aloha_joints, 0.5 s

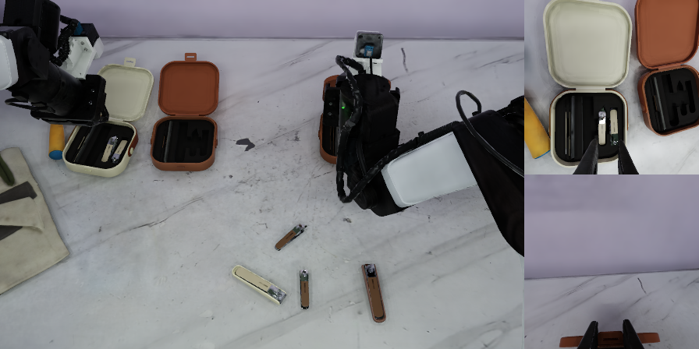R joints 28 116 55 52 34 3, 502 -141 143, 98 -10 -14, -10 -99 2, 21. L joints 0 112 83 -36 12 6, 462 266 92, 41 -22 -89, -19 -97 15, 17. Camera -119 -3 724, 59 1 -80, 1 -100 -1
[-0.001, 1.947, 1.447, -0.635, 0.204, 0.106, 0.18, 0.497, 2.022, 0.967, 0.905, 0.588, 0.060, 0.22]

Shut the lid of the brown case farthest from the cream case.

[-0.001, 1.947, 1.447, -0.635, 0.204, 0.106, 0.18, 0.526, 1.885, 0.918, 0.559, 0.568, 0.182, 0.41]
